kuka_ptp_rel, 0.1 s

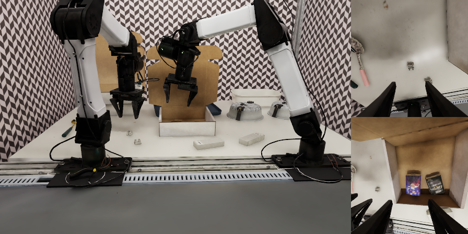R joints 56 116 103 -63 5 61, 260 60 118, 20 16 -97, -8 -98 -17, 69. L joints -16 83 58 -64 -1 4, 230 239 78, 1 1 -100, -34 -94 -1, 55. Camera -633 101 340, 95 -3 -30, -4 -100 0

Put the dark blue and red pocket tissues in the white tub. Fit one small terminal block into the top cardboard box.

R: PTP_REL {A1 -0.04, A2 -0.13, A3 -0.20, A4 0.29, A5 -0.02, A6 -0.01}
R: GRIP(70.1)
L: GRIP(56.0)
